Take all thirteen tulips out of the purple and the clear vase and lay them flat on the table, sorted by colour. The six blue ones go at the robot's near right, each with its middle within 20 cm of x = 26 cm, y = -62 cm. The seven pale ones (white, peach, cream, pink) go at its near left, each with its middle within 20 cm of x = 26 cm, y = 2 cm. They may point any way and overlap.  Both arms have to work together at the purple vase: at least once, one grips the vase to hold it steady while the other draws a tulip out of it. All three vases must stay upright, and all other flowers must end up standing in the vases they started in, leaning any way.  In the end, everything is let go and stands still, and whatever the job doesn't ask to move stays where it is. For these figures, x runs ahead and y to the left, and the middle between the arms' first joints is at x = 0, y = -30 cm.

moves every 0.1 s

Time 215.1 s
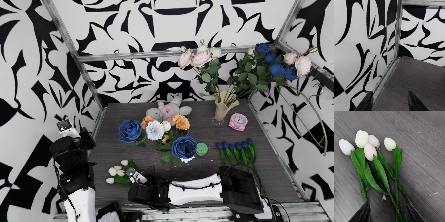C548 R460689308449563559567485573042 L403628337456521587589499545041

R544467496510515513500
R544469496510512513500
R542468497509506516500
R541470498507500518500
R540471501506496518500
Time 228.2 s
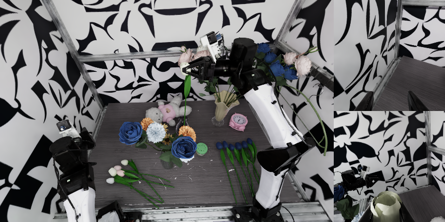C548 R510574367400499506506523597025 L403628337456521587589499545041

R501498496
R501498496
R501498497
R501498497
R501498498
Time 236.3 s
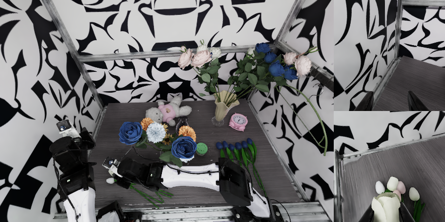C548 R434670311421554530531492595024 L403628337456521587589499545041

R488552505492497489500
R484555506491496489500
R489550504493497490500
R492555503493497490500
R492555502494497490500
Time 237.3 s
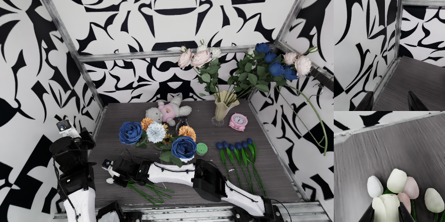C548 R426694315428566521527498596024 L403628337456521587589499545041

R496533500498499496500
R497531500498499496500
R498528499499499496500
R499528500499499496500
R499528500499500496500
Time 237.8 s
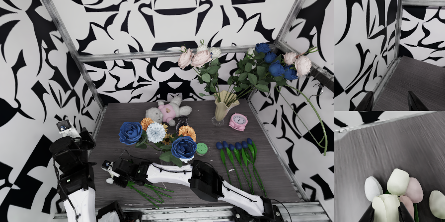C548 R425698316428567520526498597024 L403628337456521587589499545041

R498530500499500496500
R498530500499500496500
R500529499499500496518
R501525499499500496518
R501523498499500497511
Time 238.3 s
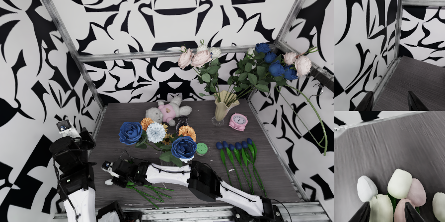C548 R424700316429567520526498597041 L403628337456521587589499545041

R501522498499500497500
R501522498499499497500
R501520499499500497500
R500514499
R503513498499500497500
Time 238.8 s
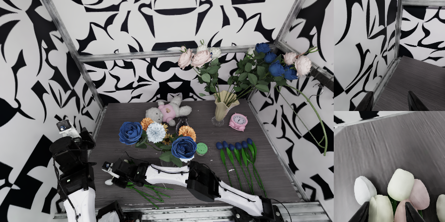C548 R423702316429567520526498597041 L403628337456521587589499545041

R504512498499500497500
R505512498499500497500
R505511498499500497500
R504511498499500497500
R504511498499500497500
R504510498499500497500
R504510498499500497500
R504510498499500497500
R504510498499500497500
R504510499499500497500
R504509499499500497500
R504509499499500497500
R504509498
R504509499
R504509499
R504508499
R503508499
R503507499
R503507499
R503507499
R503507499
R503507499
R503507499
R503507499
R503507499
R503507499
R508492497
R514476496
R528459493500503498500
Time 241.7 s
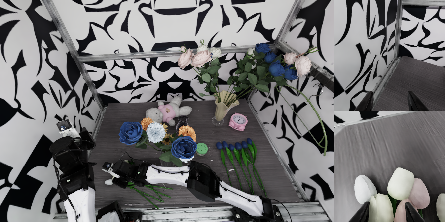C548 R425703316429567520526498597041 L403628337456521587589499545041

R541443490501506498500
R544438490502509500500
R538433495504511505500
R529431497507511511500
R510430500507508515500
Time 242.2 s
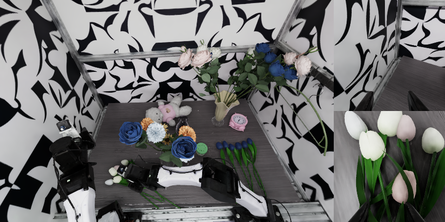C548 R450705311446581524533494594041 L403628337456521587589499545041

R490424506508506519500
R473417510508504523500
R471416510508503524500
R471416508507502524500
R471416508507502524500
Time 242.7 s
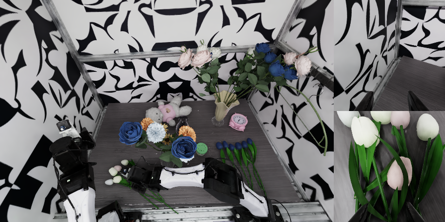C548 R452704311447580527536492593041 L403628337456521587589499546041

R472420507507501523500
R476431506506501519500
R496446502505503515500
R517467497504504510500
R536487494504504506500
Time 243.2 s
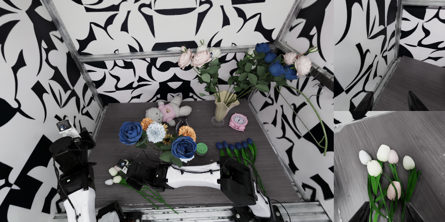C548 R450684312434567534540493592041 L403628337456521587589499546041

R543501493503502504500
R542506494503500505500
R540504495503497507500
R538500496504494510500
R536498496503490512500
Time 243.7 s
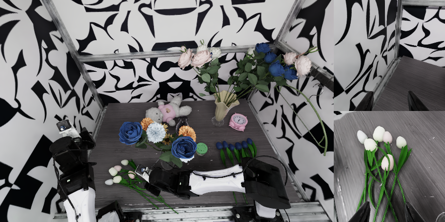C548 R467686308431564535540493591041 L403628337456521587589499546041

R535499496503487514500
R535500496502484515500
R534501493501481515500
R533499492500479516500
R533496491499478517500
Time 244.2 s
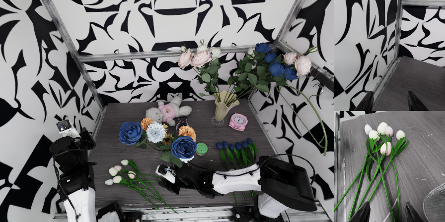C548 R486688308418552523527499596041 L403628337456521587589499546041

R535493491498478518500
R536491490497478518500
R535487492494479517500
R535484493493480516500
R537473503488482516500
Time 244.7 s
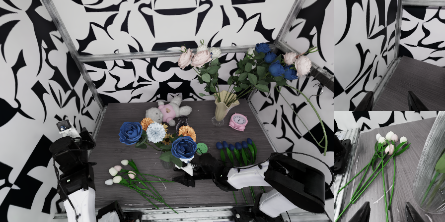C548 R501684312407536507512511599041 L403628337456521587589499546041

R540467511484484515500
R536462521483484513500
R528462524482484510500
R519463528483483508500
R515468529483483506500
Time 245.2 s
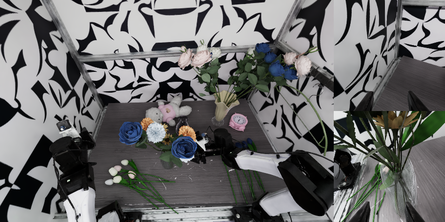C548 R511663331402518497501521598041 L403628337456521587589499546041

R509474531482484504500
R505477532482485503500
R495473528483486502500
R488469525484486501500
R478466517485487499500
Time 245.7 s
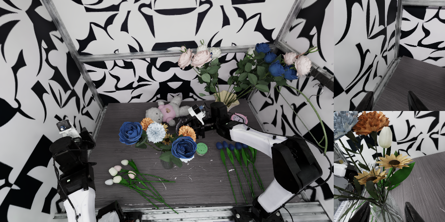C548 R508643349402511484488528595041 L403628337456521587589499546041

R471467512485488498500
R471479503485490496500
R472490498485491495500
R480503497485493494500
R486509500486495494500
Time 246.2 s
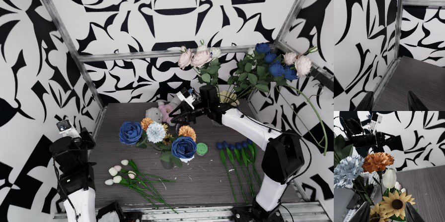C548 R497627351404510475479529593041 L403628337456521587589499546041

R493515500487497495500
R497518501488498496500
R499520501490498496500
R499520501491498497500
R499520501492498497500
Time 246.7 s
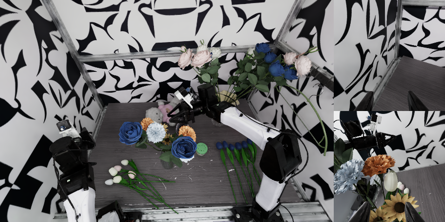C548 R496626351404511474479534592041 L403628337456521587589499546041

R499519502493498497500
R499518501494498497500
R500513500495498498500
R501505498
R501498497
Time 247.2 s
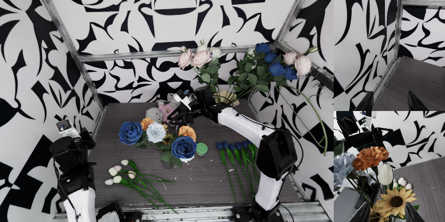C548 R495631351405512472479542588041 L403628337456521587589499546041

R501497498
R501498499
R501498499
hold
hold
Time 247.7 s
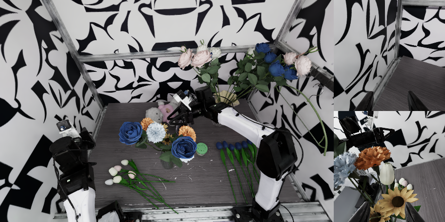C548 R495631351405512471478541588041 L403628337456521587589499546041

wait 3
R486498497
R472498493
R464499491
R462502493501501500500
R467506500500503500500
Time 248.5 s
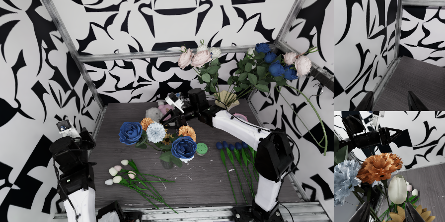C548 R486630345406511468474540588041 L403628337456521587589499546041

R469508505500505500500
R475506507500505500495
R479503506501504500495
R485502507501504500495
R489501508501504500495
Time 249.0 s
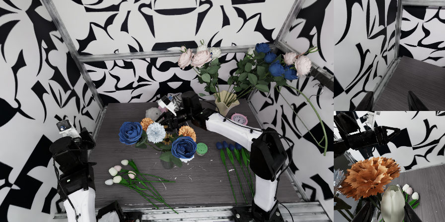C548 R479632344406512469476540588037 L403628337456521587589499546041

R492500508501503500495
R493500508501503500495
R494501507500502500495
R494502506500502500495
R494502506500502500495
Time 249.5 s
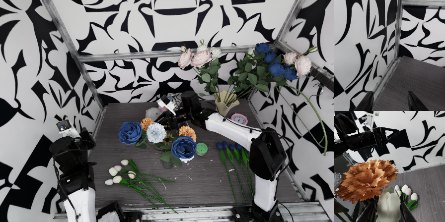C548 R478632345405512470477540589027 L403628337456521587589499546041

R495502505500502500495
R496500503500502500495
R498499502501501501495
R499498502501501501495
R500499501501500500495
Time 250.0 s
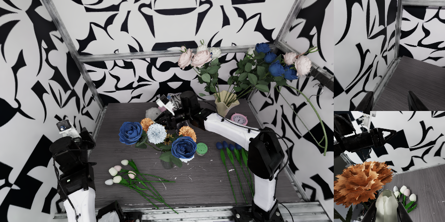C548 R477632345405512471478540589021 L403628337456521587589499546041

R500500501501500500495
R500500500500500500495
R508494503499502506508
R515486505498503512500
R516469508497505516500
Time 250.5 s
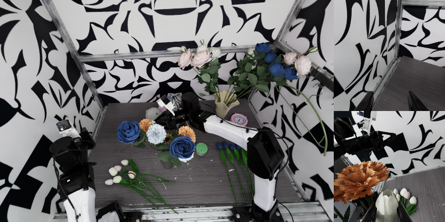C548 R477632347404506473478541588020 L403628337456521587589499546041

R515448509498506518500
R510433508498507520500
R507428507498507521500
R504436506497507518500
R502444506498506515500
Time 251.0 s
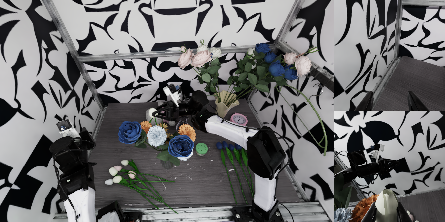C548 R479614350403486480476539589020 L403628337456521587589499546041

R502464505498505510500
R502481505497504506500
R501494505497503502500
R501498504497502501500
R500499504497502500500
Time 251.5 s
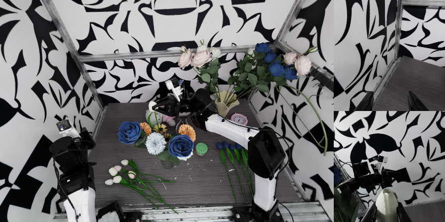C548 R479607351404479482475538589020 L403628337456521587589499546041

R500499504497502500500
R500500503
R500500502
hold
hold
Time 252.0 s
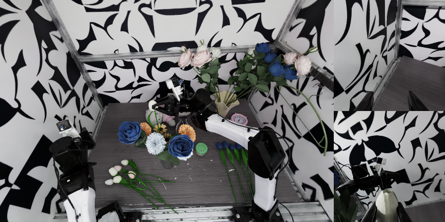C548 R479606352404479484477539589020 L403628337456521587589499546041

hold
hold
hold
hold
hold
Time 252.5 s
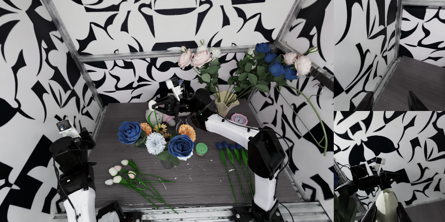C548 R479607352403479485477540589020 L403628337456521587589499546041

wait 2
R498485503501506502500
R495470507500512503500
R491453510502518500500
R490437510505522497500
R491428510507525495500
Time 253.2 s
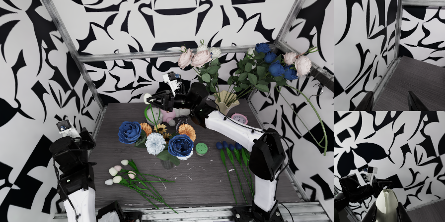C548 R474597357402481499491542591020 L403628337456521587589499546041

R492432511507526492500
R490446516505526491500
R486462521502526489500
R488492533501524495500
R490520544499521500500
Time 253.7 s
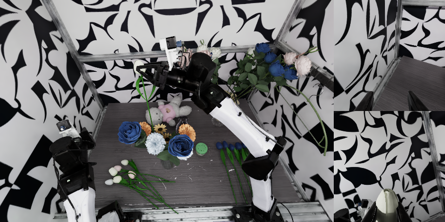C548 R473565356405477521514529595020 L403628337456521587589499546041

R505535546500518506500
R521519539505517513500
R540494525511515519500
R556462510516514524500
R551439493518509523500
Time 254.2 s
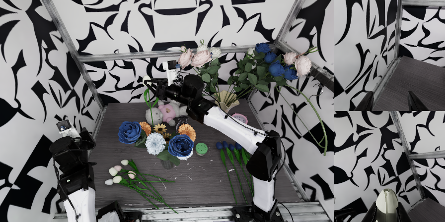C548 R476590375412479543534536587020 L403628337456521587589499546041

R537435484517505519500
R534446484520504516500
R536467489522505514500
R541481488523505508500
R546482483524504504500
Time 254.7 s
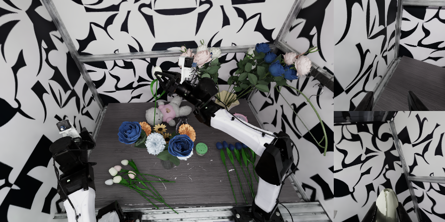C548 R487582374419460543535526590020 L403628337456521587589499546041

R548475472520500498500
R549467462516496495500
R547468459510492492500
R543479462504491488500
R537495468499490484500
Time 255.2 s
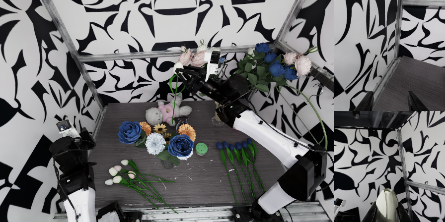C548 R505572366417459537534513593020 L403628337456521587589499546041

R530508475495490483500
R518514483494491485500
R514515485494492487500
R513513486495493489500
R515507485497494491500
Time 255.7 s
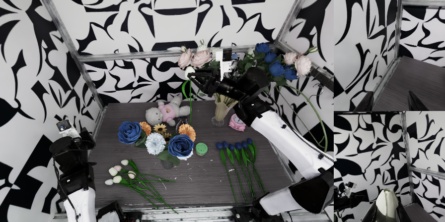C548 R515575360408476532529515594020 L403628337456521587589499546041

R516501483500495493500
R513497483501496495500
R511497485502497496500
R510497487502497497500
R510497489502498498500
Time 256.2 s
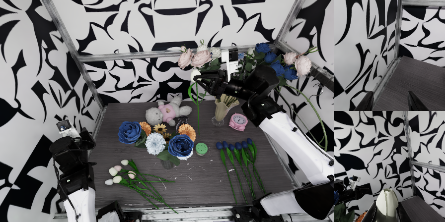C548 R520575357406482530527516595020 L403628337456521587589499546041

R511496489502498498500
R510497488502498498500
R508497490502499498500
R505498491502499499500
R504499493
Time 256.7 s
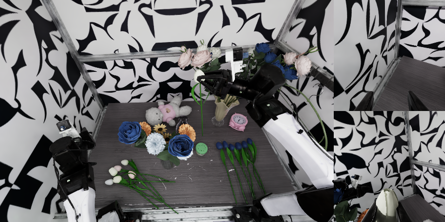C548 R522575355406483530527517595020 L403628337456521587589499546041

R503499495503499499500
R503498495503499499500
R503497495503499500500
R503497495
R502497496
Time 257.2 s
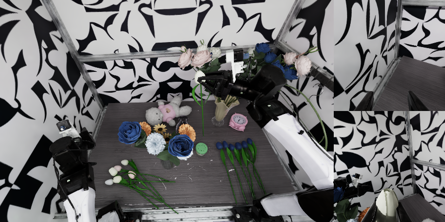C548 R522575355406483529526516595020 L403628337456521587589499546041

R501497497
R500498499
hold
hold
hold
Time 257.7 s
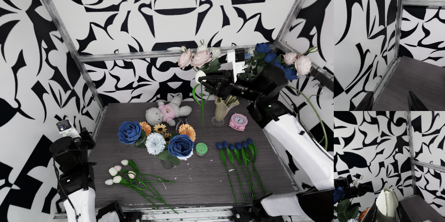C548 R523574354406482528526514596020 L403628337456521587589499546041

hold
hold
hold
L506513497493497497500
L513525493486494493500
L518535489480492489500
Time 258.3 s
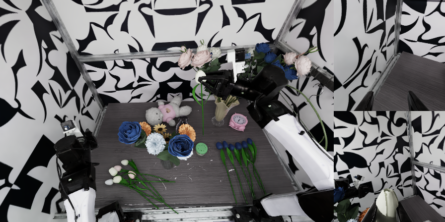C548 R523574354406482528526514596020 L407632337456528585589499546041

L517538484477489488500
L513538480476486487500
L513544480474485486500
L515547478474484485500
L517546476474484485500
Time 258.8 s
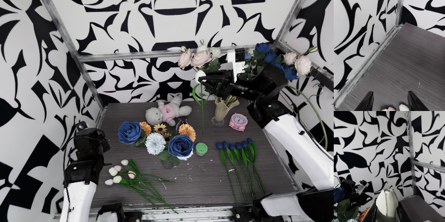C548 R523574354406482528526514596020 L416643334457554572585497553041

L519543474476484485500
L520539473477484485500
L522538472478485486500
L523537473478485486500
L524535473479486486500
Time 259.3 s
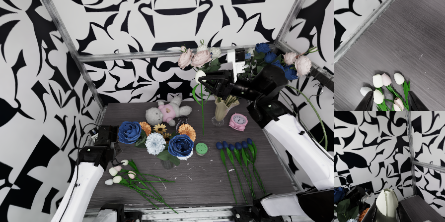C548 R523574354406482528526514596020 L427660329464582545576498565041

L525535475480486485500
L527536475481488484505
L529536476482488484505
L530537477482489484500
L528538476482490485500
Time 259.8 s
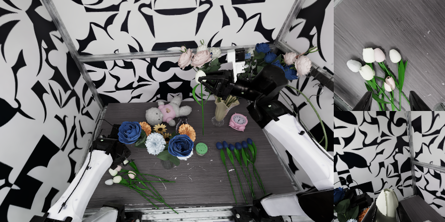C548 R523574354406482528526514596020 L438672325477594526567496574044

L521533477484492488500
L517528479486494490500
L515523482488495491500
L514522482488496492500
L513521483489497494500
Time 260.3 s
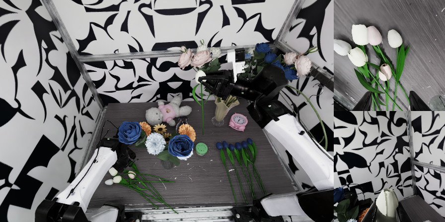C548 R523574354406482528526514596020 L444679322487598516561495579044

L511518484489497495500
L509516484490498496500
L507515485490498497500
L506515484491498497500
L506515484490498497500
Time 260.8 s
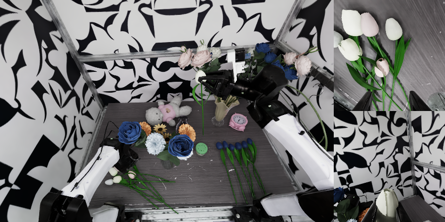C548 R523574354406482528526514596020 L448684322494599511559494581044

L505514483491498498500
L503511484491499499500
L502509485492499500500
L500507485492500500500
L500507485493500501500
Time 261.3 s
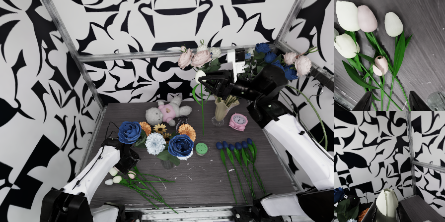C548 R523574354406482528526514596020 L449685321496599510558494581044

L499507485493500501500
L499507485493500501500
L499506487493500501500
L499504489494500501500
L499502492496500501500
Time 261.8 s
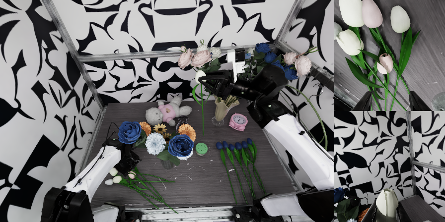C548 R523574354406482528526514596020 L449687319496600505558498582044

L499500495
L499500497
hold
hold
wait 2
L496511502
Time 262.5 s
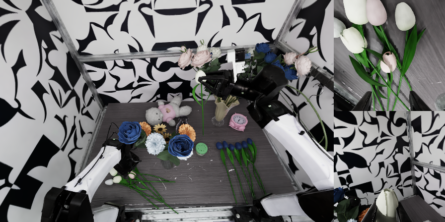C548 R523574354406482528526514596020 L449687317495600503558500582045

L492523504
L490531505
L490532510
L494527514504500499500
L498524515505501499500
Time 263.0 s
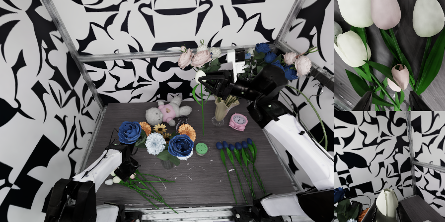C548 R523574354406482528526514596020 L446697315494600499557504582045

L500518514506501499495
L500514512505501499495
L500508512505501499495
L500506511504501499495
L499504509503500499495
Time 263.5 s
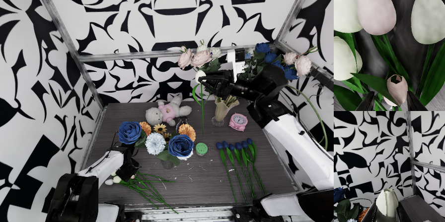C548 R523574354406482528526514596020 L446703317495600502557502582037

L499503508503500499495
L499502507502500499495
L499501506502500499495
L499501505501500499495
L499501504501501499495
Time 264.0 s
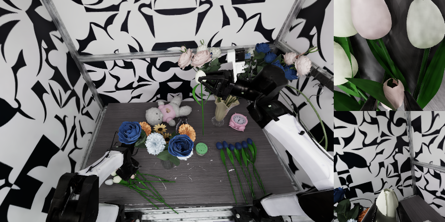C548 R523574354406482528526514596020 L446703318495600503557500582029

L500501503501501500495
L500500502501501500495
L500500501500500500495
L500500500500500500495
L500500499500500500495
